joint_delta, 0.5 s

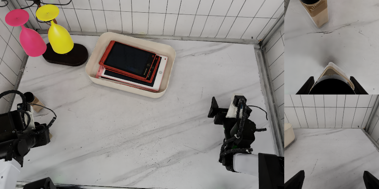R joints -3 90 13 64 -1 -1, 368 -321 107, 97 -3 -24, -3 -100 1, 92. L joints 20 51 32 -43 1 2, 210 372 98, 46 13 -88, 27 -96 1, 55. Camera 14 -3 877, 43 1 -90, 5 -100 1

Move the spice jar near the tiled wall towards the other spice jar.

L545575492640469456459
